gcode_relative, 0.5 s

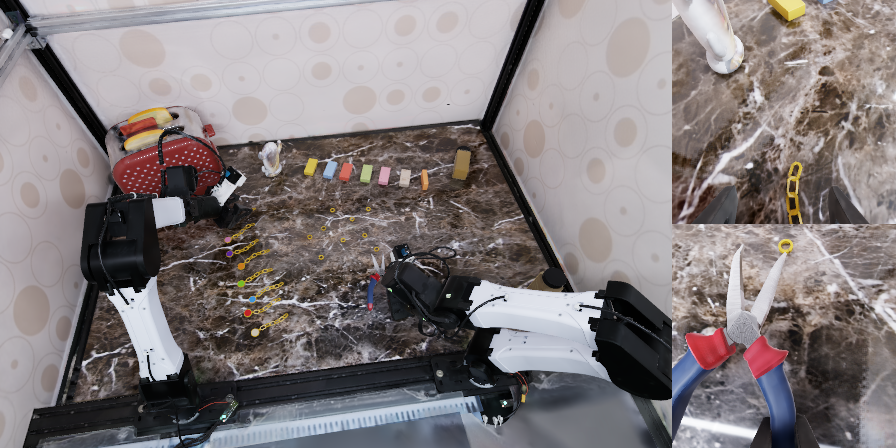R 180 -164 36, 55 16 -82, 17 -98 -7, 13. L 481 205 38, 48 -61 -62, -81 -59 -4, 56. Camera -178 -2 859, 57 -4 -82, -11 -99 -2

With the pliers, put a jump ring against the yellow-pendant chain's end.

T1 G91 G1 X0.2 Y-0.3 Z0.0 A0.0 B0.3 C-0.3 S0.0
T2 G91 G1 X0.0 Y0.0 Z0.0 A0.0 B0.0 C0.0 S55.3
